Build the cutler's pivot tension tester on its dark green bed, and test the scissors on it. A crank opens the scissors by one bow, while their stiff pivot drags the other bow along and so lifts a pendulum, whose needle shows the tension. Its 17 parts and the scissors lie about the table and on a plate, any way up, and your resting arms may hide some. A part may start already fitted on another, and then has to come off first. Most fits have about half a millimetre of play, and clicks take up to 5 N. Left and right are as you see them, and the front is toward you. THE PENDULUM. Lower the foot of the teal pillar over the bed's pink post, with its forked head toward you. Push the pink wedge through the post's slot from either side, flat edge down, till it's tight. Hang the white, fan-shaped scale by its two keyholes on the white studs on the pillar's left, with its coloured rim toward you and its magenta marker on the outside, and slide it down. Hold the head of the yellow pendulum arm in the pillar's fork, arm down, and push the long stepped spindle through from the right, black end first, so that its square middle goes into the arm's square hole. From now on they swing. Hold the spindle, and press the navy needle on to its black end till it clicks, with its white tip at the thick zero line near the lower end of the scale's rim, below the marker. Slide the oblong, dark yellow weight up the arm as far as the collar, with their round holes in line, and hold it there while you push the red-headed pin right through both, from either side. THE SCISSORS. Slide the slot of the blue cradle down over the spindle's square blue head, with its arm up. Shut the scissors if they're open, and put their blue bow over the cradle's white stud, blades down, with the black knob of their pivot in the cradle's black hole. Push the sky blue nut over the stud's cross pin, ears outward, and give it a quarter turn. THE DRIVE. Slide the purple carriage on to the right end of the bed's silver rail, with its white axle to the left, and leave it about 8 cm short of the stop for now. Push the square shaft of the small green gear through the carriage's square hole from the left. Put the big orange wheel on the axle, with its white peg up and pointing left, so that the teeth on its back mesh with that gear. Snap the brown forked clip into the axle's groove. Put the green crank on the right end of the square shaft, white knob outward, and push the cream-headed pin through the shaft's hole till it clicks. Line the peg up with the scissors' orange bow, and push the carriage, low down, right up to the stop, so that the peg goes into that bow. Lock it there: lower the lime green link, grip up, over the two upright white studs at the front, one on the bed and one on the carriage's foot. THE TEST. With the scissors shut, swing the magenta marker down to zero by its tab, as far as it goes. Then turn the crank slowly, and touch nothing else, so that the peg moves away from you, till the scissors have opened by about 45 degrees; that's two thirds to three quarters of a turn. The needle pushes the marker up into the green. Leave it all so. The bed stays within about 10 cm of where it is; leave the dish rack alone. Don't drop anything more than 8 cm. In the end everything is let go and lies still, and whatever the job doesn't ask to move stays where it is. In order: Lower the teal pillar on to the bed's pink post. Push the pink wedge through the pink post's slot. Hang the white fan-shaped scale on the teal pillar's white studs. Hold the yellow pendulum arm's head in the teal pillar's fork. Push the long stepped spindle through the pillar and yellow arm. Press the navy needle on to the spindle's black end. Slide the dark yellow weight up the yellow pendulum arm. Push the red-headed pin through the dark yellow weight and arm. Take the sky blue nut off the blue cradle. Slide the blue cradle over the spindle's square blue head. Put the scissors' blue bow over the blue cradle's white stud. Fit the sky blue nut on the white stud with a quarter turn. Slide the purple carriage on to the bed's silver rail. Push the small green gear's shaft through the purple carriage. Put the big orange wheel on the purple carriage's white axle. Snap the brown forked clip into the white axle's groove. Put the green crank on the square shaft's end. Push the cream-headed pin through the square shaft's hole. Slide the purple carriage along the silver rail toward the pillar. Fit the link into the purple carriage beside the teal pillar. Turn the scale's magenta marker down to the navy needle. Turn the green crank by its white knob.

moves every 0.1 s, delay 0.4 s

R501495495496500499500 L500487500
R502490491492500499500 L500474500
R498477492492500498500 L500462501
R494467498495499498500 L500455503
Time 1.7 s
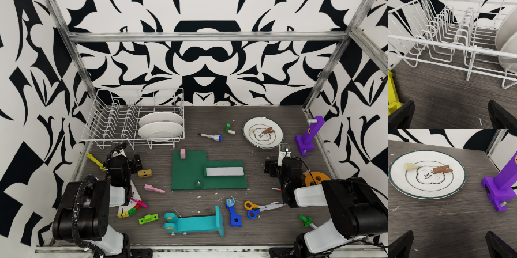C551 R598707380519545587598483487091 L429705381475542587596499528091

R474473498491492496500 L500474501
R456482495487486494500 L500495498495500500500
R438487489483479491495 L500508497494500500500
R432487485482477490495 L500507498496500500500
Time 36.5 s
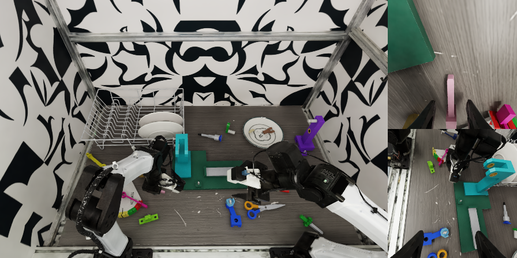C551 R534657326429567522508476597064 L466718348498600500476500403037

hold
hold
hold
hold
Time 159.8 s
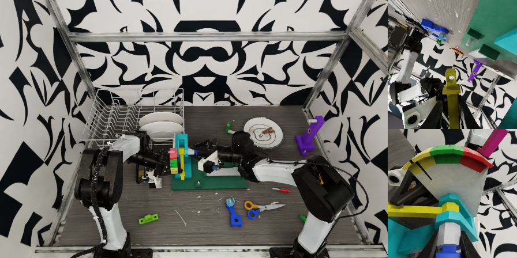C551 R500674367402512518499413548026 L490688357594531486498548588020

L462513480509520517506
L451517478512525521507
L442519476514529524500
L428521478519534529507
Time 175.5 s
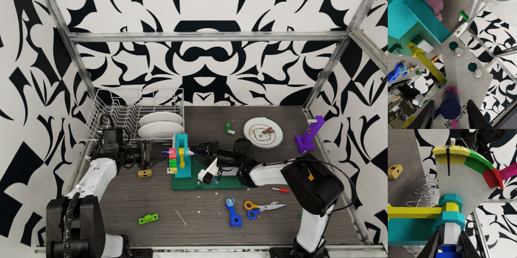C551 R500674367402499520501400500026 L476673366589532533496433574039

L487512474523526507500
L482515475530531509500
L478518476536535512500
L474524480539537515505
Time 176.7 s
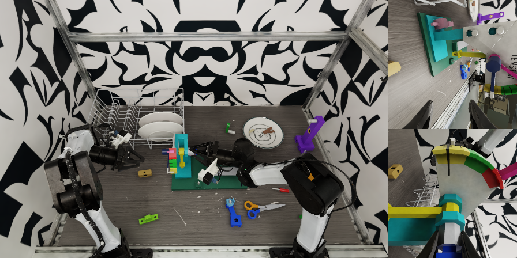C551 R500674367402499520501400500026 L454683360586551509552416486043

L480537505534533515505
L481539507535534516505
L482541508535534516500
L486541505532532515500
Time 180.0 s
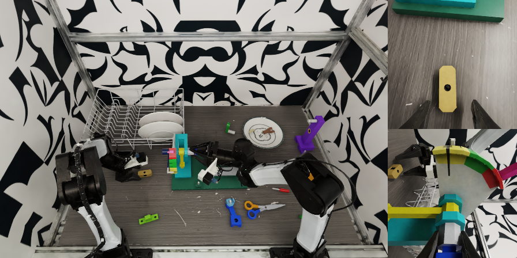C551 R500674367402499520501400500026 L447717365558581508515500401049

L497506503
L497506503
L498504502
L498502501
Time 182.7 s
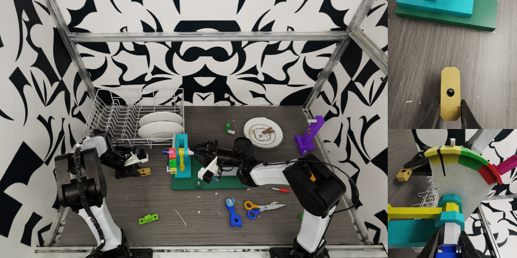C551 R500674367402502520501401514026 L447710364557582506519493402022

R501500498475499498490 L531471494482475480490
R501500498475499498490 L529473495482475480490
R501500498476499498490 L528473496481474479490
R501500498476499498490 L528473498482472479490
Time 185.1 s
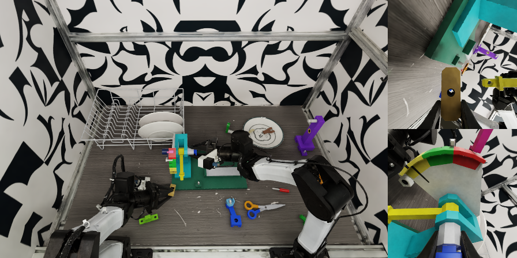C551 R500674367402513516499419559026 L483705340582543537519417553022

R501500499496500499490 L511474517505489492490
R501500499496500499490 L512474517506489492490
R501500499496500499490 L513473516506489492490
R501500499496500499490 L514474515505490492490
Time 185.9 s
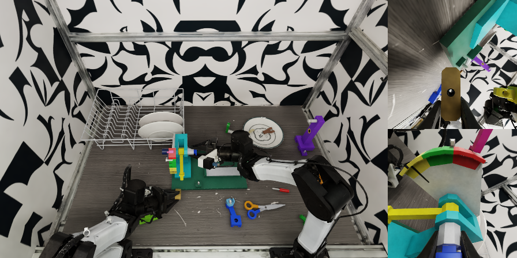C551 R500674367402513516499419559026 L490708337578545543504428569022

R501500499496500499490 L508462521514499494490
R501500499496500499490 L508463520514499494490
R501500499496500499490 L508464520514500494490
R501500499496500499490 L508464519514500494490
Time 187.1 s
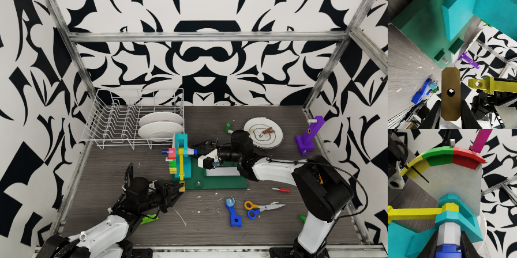C551 R500674367402513516499419559026 L493699342579536549497422563022

R501500499497500499490
R501500499497500499490
R501500499497500499490
R501500499497500499490
R501500499496500499490
R501500499496500499490
R501500499497500499490
R501500499497500499490
R501500499497500499490
R501500499497500499490
R501500499497500499490
R501500499497500499490 L499502503502501500490
R501500499497500499490 L499503506505501500490
R501500499497500499490 L500503507507502501490
R501500499497500499490 L500499508509503500490
R501500499497500499490 L500495505509503499490
R501500499497500499490 L501493503507503498490
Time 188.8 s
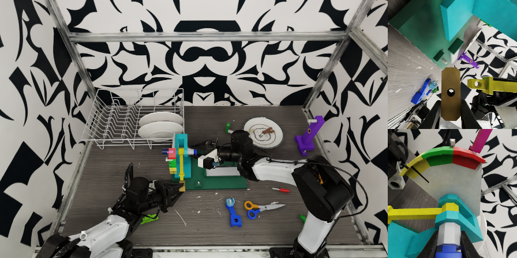C551 R500674367402513516499419559026 L493699342579537549497422563022

R501500499497500499490 L502491501506503498490
R501500499497500499490 L502493499504503498490
R501500499497500499490 L501495499503503499490
R501500499497500499490 L501496499503502499490
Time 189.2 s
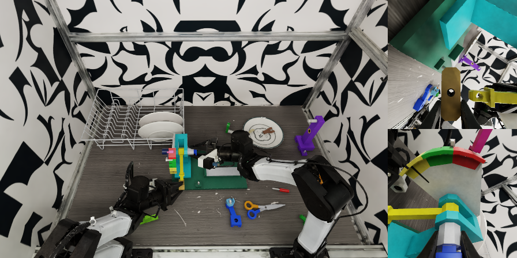C551 R500674367402513516499419559026 L493701345578536551499419559022

R501500499497500499490 L501496499503502499490
R501500499497500499490 L502496499502502498490
R501500499497500499490 L502496499502502498490
R501500499497500499490 L501497499
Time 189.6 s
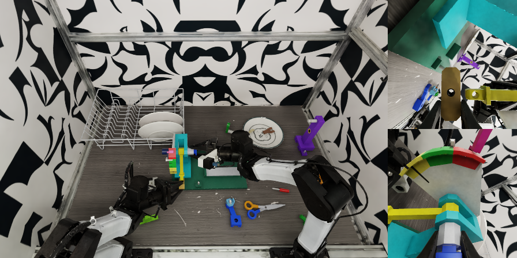C551 R500674367402513516499419559026 L493700345579535551499418558022

R501500499497500499490 L501498499
R501500499497500499490
R501500499497500499490 L500502498
R501500499497500499490 L500502498
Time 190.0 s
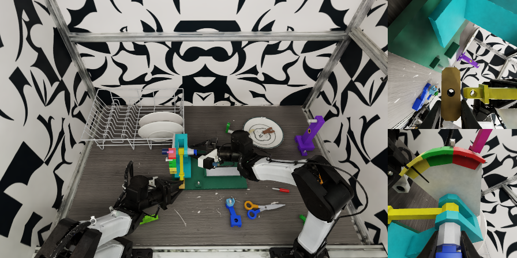C551 R500674367402513516499419559026 L493699345579534551499418557022

R501500499497500499490 L499503499
R501500499497500499490 L499503499
R501500499497500499490 L499503499
R501500499497500499490 L499502499
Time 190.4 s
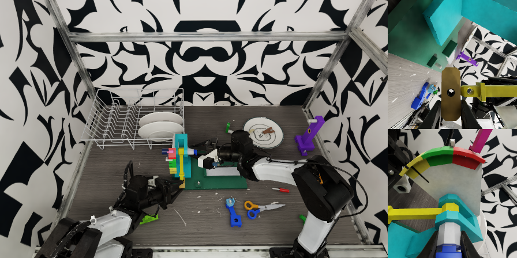C551 R500674367402513516499419559026 L493699345580532550499417556022

R501500499497500499490 L499502499
R501500499497500499490 L499502499
R501500499497500499490 L499502499
R501500499497500499490 L500501499
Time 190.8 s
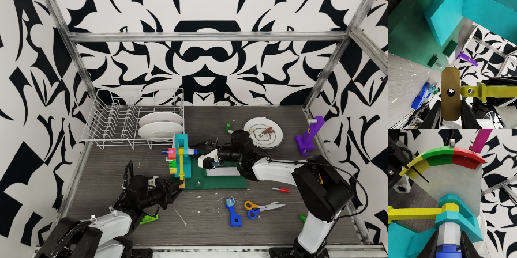C551 R500674367402513516499419559026 L493699345580533550499417556022

R501500499497500499490
R501500499497500499490
R501500499497500499490 L500499500
R501500499497500499490 L499498501
R501500499497500499490 L499496503
R501500499497500499490 L499494504
R501500499497500499490 L500491506
R501500499497500499490 L501488507
R501500499497500499490 L502485509
R501500499497500499490 L501484510
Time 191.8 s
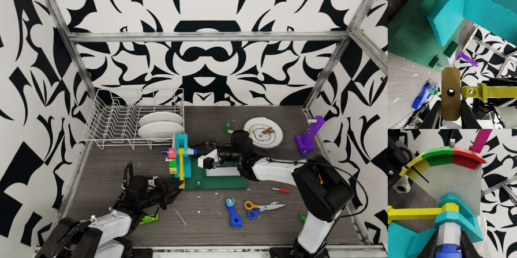C551 R500674367402513516499419559026 L493699345580533550499418557022

R501500499497500499490 L501485509
R501500499497500499490 L501486509501499500490
R501500499497500499490 L501485510503499500490
R501500499497500499490 L500485510504499500490
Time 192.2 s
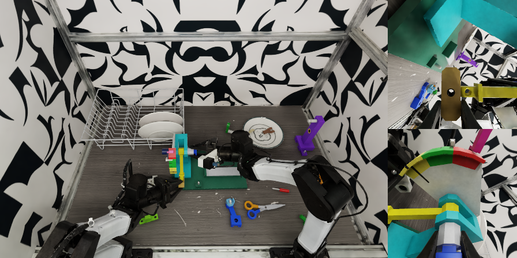C551 R500674367402513516499419559026 L493698346580533550499418557022

R501500499497500499490 L500486510504499500490
R501500499497500499490 L500485510505498500490
R501500499497500499490 L501483511506498499490
R501500499497500499490 L500484511506498499490
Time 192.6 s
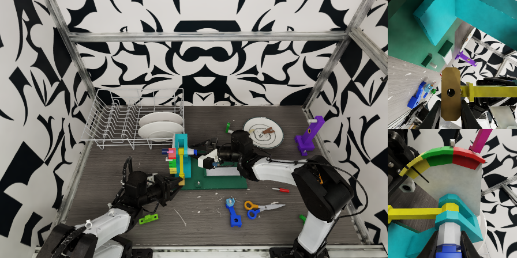C551 R500674367402513516499419559026 L493696347580533550499418557022

R501500499497500499490 L501482512506498499490
R501500499497500499490 L501479513508498499490
R501500499497500499490 L501479514508498499490
R501500499497500499490 L500478514509498499490
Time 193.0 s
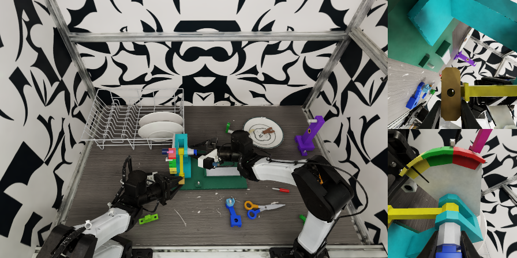C551 R500674367402513516499419559026 L493695347580532550498417556022

R501500499497500499490 L500477515509498499490
R501500499497500499490 L500476515509498499490
R501500499497500499490 L500476515509497498490
R501500499497500499490 L500476515509498498490
R501500499497500499490 L500476515509498498490
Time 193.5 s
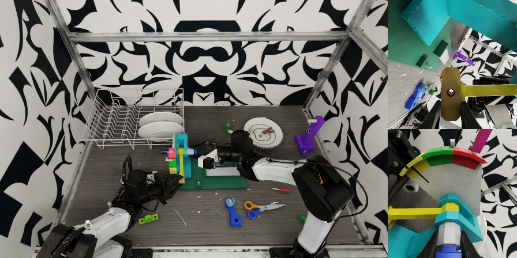C551 R500674367402513516499419559026 L493694348580532551498416555022

R501500499497500499490 L501476515509498498490
R501500499497500499490 L501479513508498499490
R501500499497500499490 L500500500500500500490
R501500499497500499490
R501500499497500499490
R501500499497500499490
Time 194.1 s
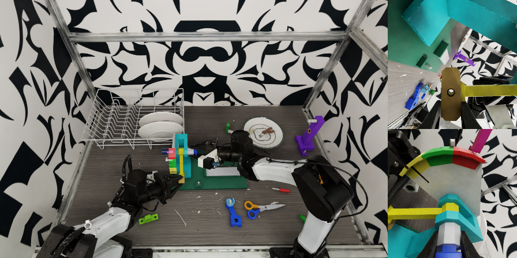C551 R500674367402513516499419559026 L493694348580532551499416555022

R500500499498499499490
R499500499500499500490
R499500499500499500519
R499500499500499500519
R500501501500500500514
R506501512500505499500
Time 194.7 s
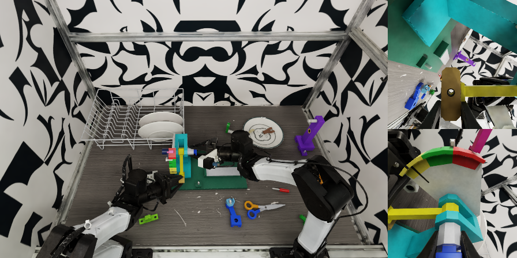C551 R500674367402513516499419559026 L493694348580532551499417555022

R506502512500506499500
R506502512500506499500
R505501512500505499500
R505501512500505499500
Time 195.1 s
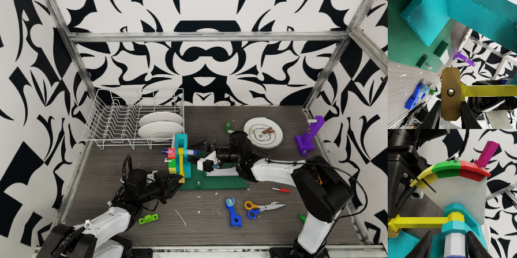C551 R498673364401512510497420559043 L493694348580532551499417555022

R505501511500505499500
R504501510500505499500
R503501509500504499500
R503501508500504500500
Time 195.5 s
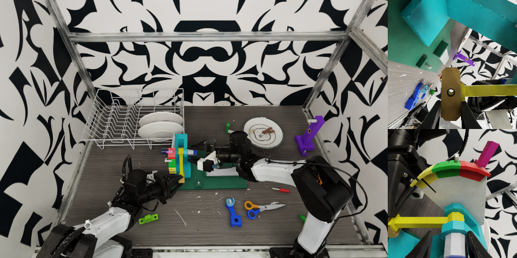C551 R498673364401512511497420559043 L493694348580532551498416555022

R502500506
R501500504
hold
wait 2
R500498499
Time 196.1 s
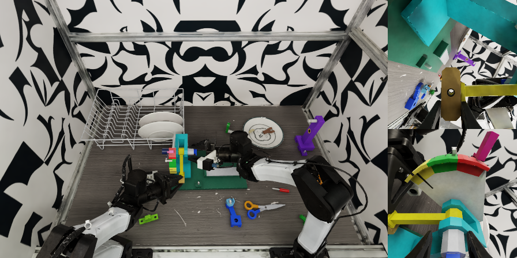C551 R499674365402513514498420560043 L493694348580532551498416555022

R500498499
hold
hold
hold
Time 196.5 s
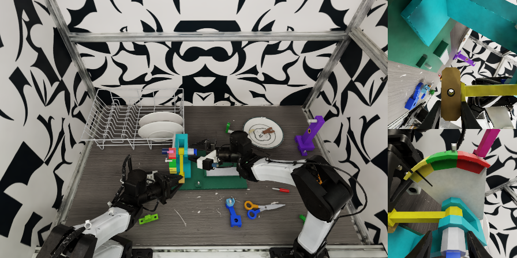C551 R499674366402513514498420560043 L493694348580532551498416555022

hold
hold
hold
R513501497500499499500
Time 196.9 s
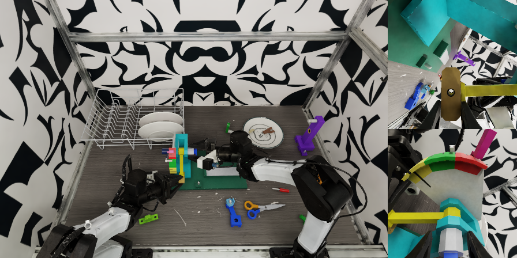C551 R499673366402512514499419559043 L493694348580532551498416555022

R525500494
R535497495499500500500
R537488494500501502500
R531482495497506506500
R526483497492511510500
R529490496482518515500
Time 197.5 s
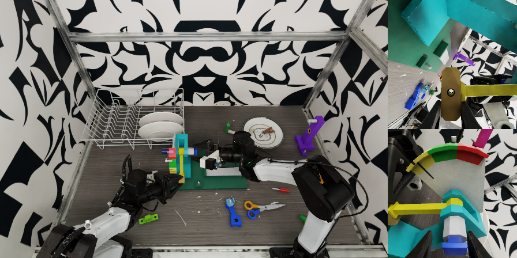C551 R504676367402514516499421561043 L493694348580532551498416555022

R537494498474524519500
R547499497466529522500
R551501497462532524500
R552505496459532525500
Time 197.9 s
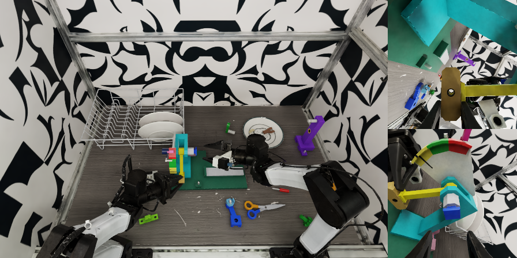C551 R515676366404510525510428568043 L493694348580532551498416555022

R552510495457532524500
R552515494456532524500
R551521492454532523500
R550528489452532523500
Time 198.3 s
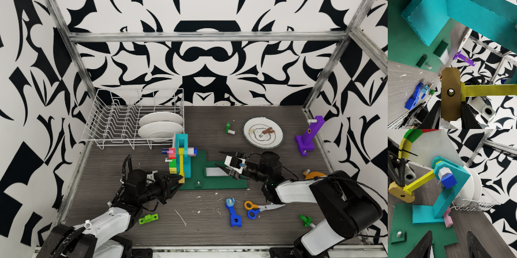C551 R528682363412510546538457582043 L493694348580532551498416555022

R550534487450532522500
R549535484450532522500
R548537482450532521500
R545538480450532521500
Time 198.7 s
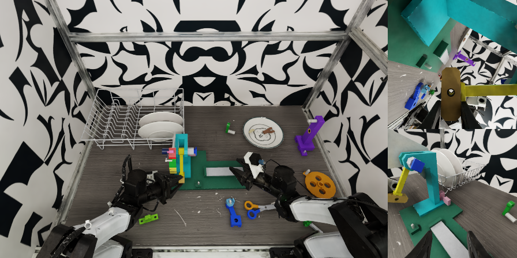C551 R544686360427516567568504573043 L493694348580532551498416555022

R544539478450532521500
R542535479451532521500
R540525482454532521500
R537520483456532521500
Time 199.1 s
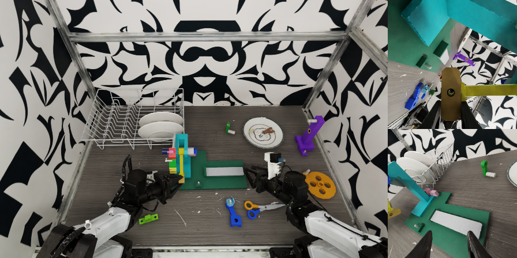C551 R558690357444531577580547539043 L493694348580532551498416555022

R535519481457532520500
R533519479458532519500
R531519479458532519500
R530519479458531518500
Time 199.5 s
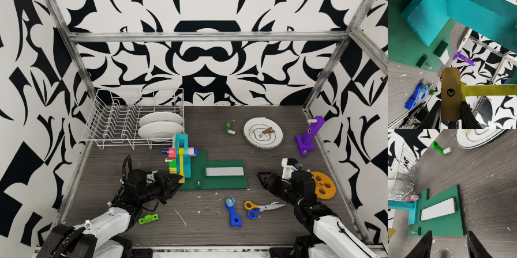C551 R573698354461555574571569485043 L493694348580532551498416555022

R529516480459531517500
R527514480460530515500
R524511480462529513500
R522510481464527511500
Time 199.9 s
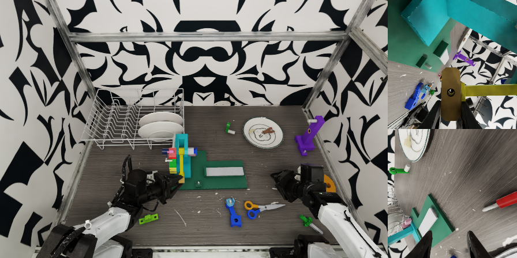C551 R587703351475579556538561431043 L493694348580532551498416555022

R522510480464526510500
R520508486470521508500
R519506491474517506500
R510502490483509503500
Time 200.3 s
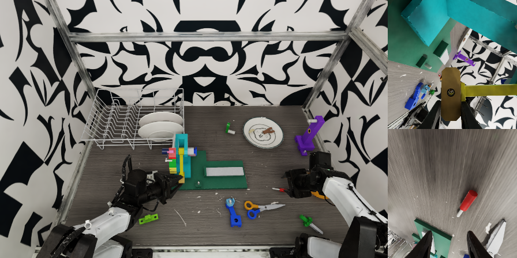C551 R597708350477592531504533406043 L493694348580532551498416555022

R503499488489504502500
R497497485493501501500
R497497486494500501500
R497497488495500500500
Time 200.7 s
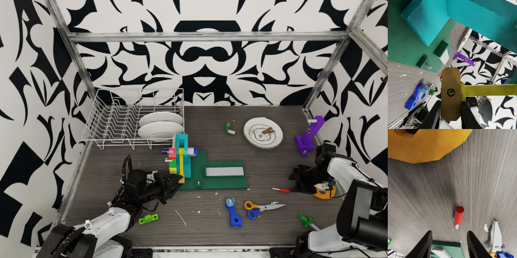C551 R605711351474596514482509402043 L493694348580532551498416555022

R497497488495499500500
R498497490496499500500
R498496494
R499496497
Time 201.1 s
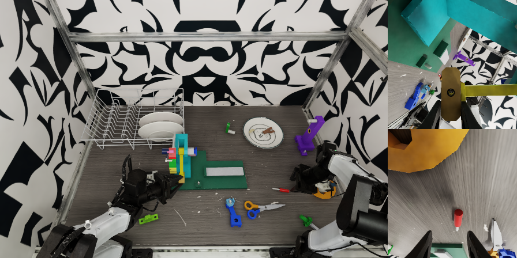C551 R605711350474596512481507402043 L493694348580532551498416555022

R499496500
R500498501
hold
hold
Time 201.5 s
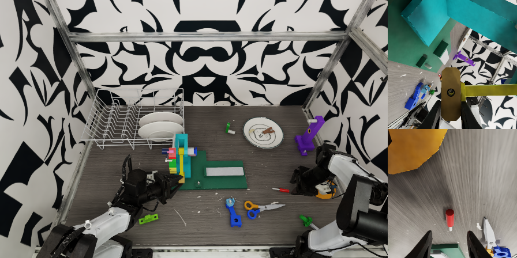C551 R604711347474596507480502402043 L493694348580532551498416555022

hold
hold
hold
hold
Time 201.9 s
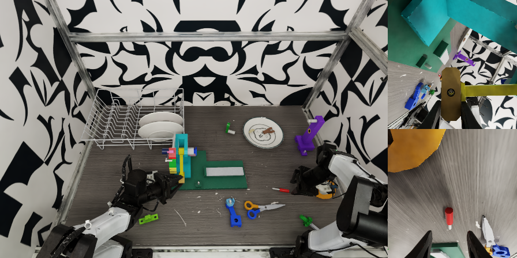C551 R604710347474596507481502402043 L493694348580532551498416555022

hold
R498507506500500499500
R496513510499501498500
R494520511
R493525509
R493527502497501500500
R491529494496501501500
R492524491495501501500
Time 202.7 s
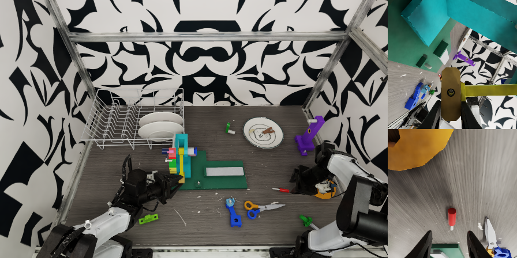C551 R604712349475597508482503402043 L493694348580532551498416555022

R495517492496501501500
R497510495497502501500
R498509494497502501500
R497509493496502501500
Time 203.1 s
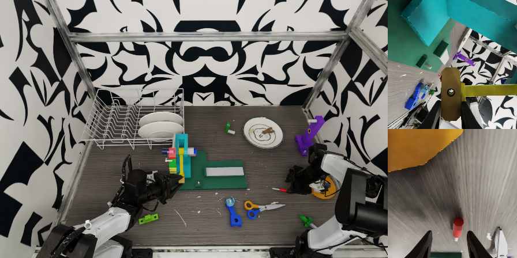C551 R602717350475597507483503402043 L493694348580532551498416555022

R497509492496502501500
R497508493496501501500
R498505495
R499502498
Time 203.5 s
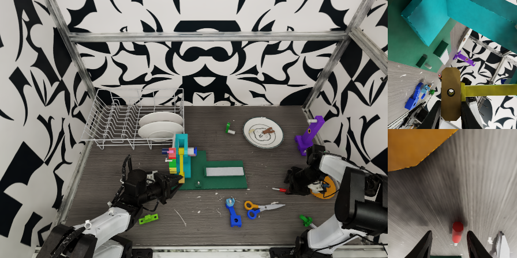C551 R602719351475597507483503402043 L493694348580532551498416555022

hold
hold
R499500499500500500460
R500500499500500500460
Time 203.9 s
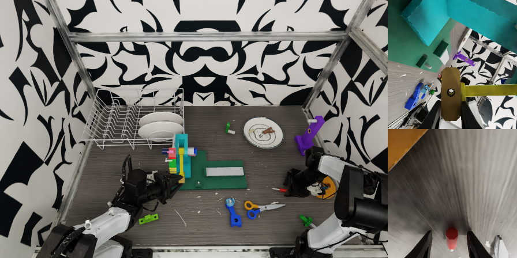C551 R601721349475597504481500402043 L493694348580532551498416555022

R500500499500500500478
R500500500500500500489
R500500500500500500489
R500500500500500500489
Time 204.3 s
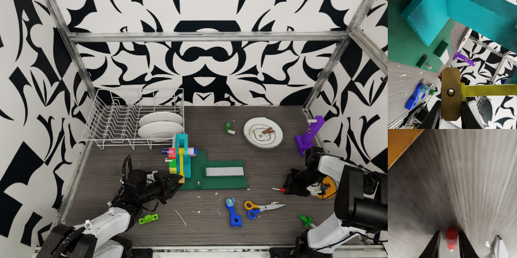C551 R601721349475597504481499402012 L493694348580532551498416555022

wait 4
R500488497499500500490
R500475495497501500490
R496465504503501494490
R493458517512500488490
R473453529527496480490
R458452536536493475490
R443449537546492474490
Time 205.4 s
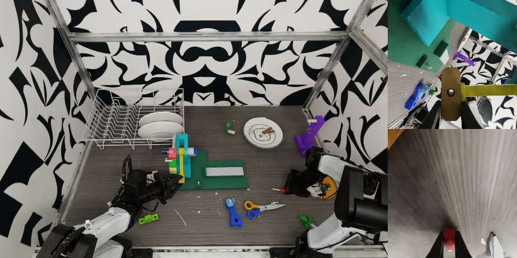C551 R600719348475597502481497402012 L493694348580532551498416555022

R440446539551493477490
R436441539557496484490
R432433540562497491490
R427429533565499502490
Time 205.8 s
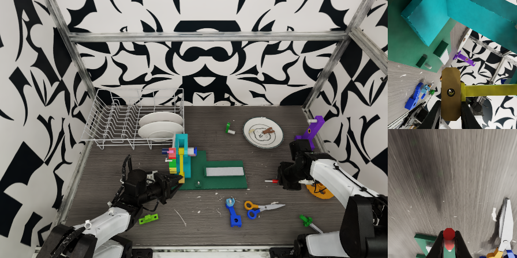C551 R587706353491597524497524403012 L493694348580532551498416555022

R424424527566500512490
R427432516562501523490
R430440507556500531490
R435462497545498532490
